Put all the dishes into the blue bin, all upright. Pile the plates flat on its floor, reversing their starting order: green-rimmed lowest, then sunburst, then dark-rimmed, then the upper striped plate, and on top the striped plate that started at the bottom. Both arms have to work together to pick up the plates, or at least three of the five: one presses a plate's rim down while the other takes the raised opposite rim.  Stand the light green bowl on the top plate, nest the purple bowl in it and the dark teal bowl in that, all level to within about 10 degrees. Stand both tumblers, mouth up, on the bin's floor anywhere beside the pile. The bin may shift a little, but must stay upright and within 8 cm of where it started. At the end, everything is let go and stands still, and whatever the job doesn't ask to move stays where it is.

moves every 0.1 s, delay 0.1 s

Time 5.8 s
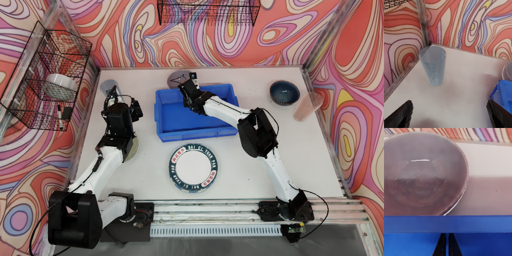C562 R500713405495569573600499508002 L428678370471535589594496533091

R503499505
R502499503
R501498501
hold
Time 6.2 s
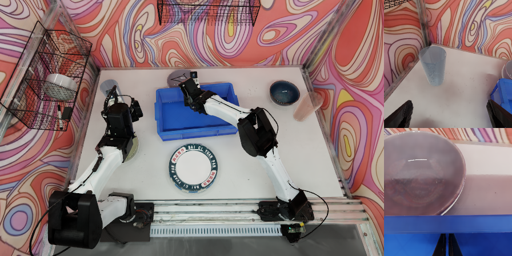C562 R501713406495569573600499507002 L428678370471535589594496533091

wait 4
R501490490 L507504489495503495460
R502482479 L514508478490506490460
R502469474 L517508472488508487460
R501451473 L519507472488509486476
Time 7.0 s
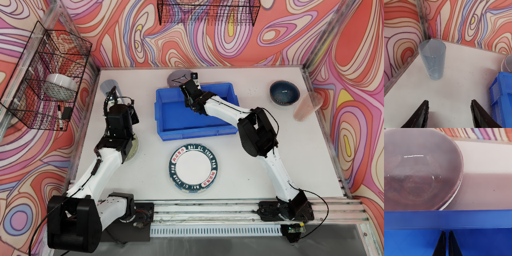C562 R503715405497570572600497507002 L429680367474541587595495531047

R496433475502500503500 L519508475487509487485
R495444477501499503500 L515505483490507490500
R497454469497498502500 L517503480490507489500
R501462461493498501500 L518502476489508487500
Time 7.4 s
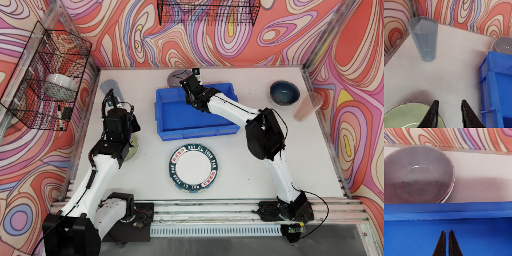C562 R503702401497568573600498506002 L433684359485554583596488525029

R502469461492498501500 L516499479491507488500
R503470455490497502500 L519499475489508486500
R504473450488495503500 L522503471487510485500
R507479443484495503500 L525505465485511483500
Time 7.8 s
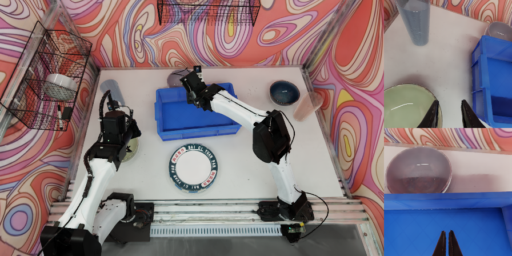C562 R505694395497571570600498506002 L437686352497564577596479521029

R508483438482494502500 L527506462484512481500
R508487436481494502500 L529506461483513480500
R509491434480494501500 L530507460482513480500
R510495433480494501500 L531506459482513480500
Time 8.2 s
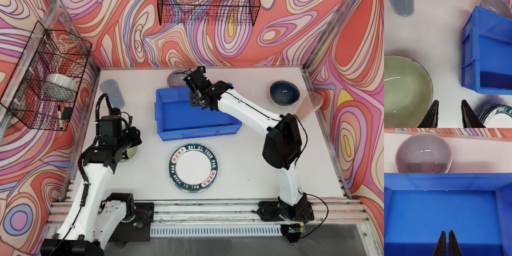C562 R508688383493579561600502510002 L443689342514574565593467517029

R512497432480494501500 L531505458482513480500
R513501432479494501500 L530504458482513480500
R512503432479494502500 L531503458482514479500
R512506433480494502500 L531502457483515479500
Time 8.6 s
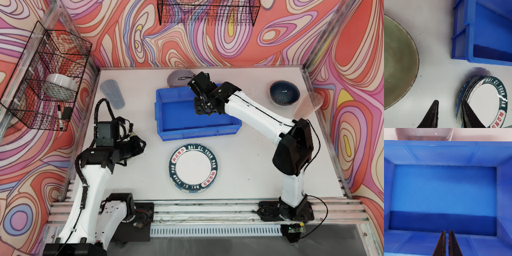C562 R511687369489587548599505513002 L450693331533581549588455516029

R512510432480494501500 L532502456483515479500
R512513433480494501500 L531503457483515480500
R511515435480495502500 L530504457483514480500
R512517437480495502500 L527506460484512481500
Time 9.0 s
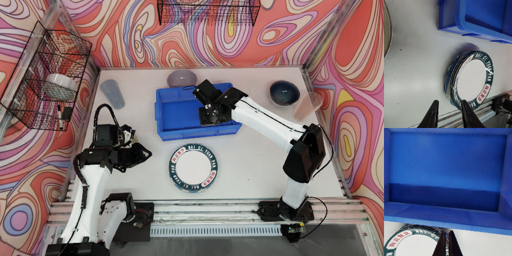C562 R515690355486593534598508517002 L457694320551580533581443514029

R512518437481495502500 L525507461484511482500
R512519438481495502500 L519503471488509487500
R510518440482495502500 L514499480492506490500
R507512452486496502500 L510497487495504493500
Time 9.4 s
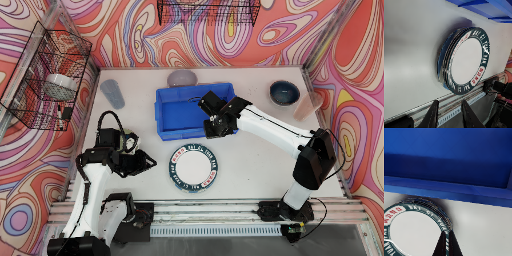C562 R519696342485597520598511518002 L461697313561577519575436515029

R505509457488496502500 L508497489496503494500
R505508461489497502500 L507497489496503494500
R506508462489497501500 L507497489496502495500
R505507464490497501500 L506498491496502496500
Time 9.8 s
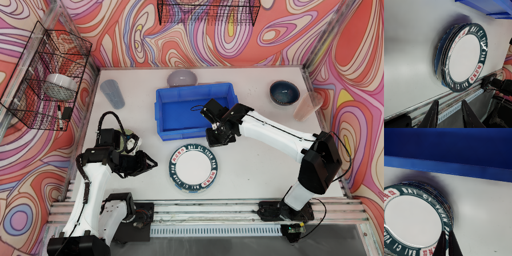C562 R520700335484598512597514519002 L462697311564575517574434514029

R504505467490497501500 L504499494497501497500
R505504468491497501500 L502500497
R505503470491498501500
R506503470492498501500
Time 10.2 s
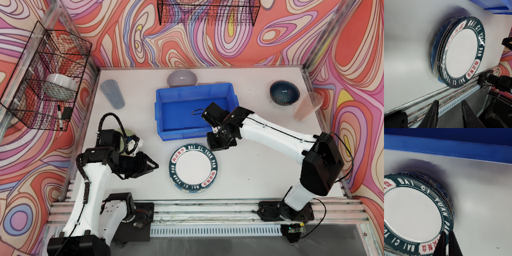C562 R521702331483598507597516520002 L463696310566573514572432515029

R505503470492498501500
R505504470492498500500
R504502473492498500500
R504501475493498500500
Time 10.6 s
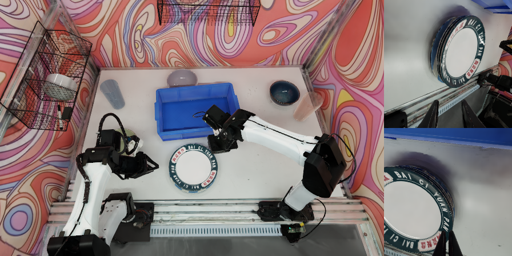C562 R521703328482598505597517520002 L464696310567573514572432516029

R505501477493498500500
R505501477494498500500
R505500478494498500500
R505500478494498499500
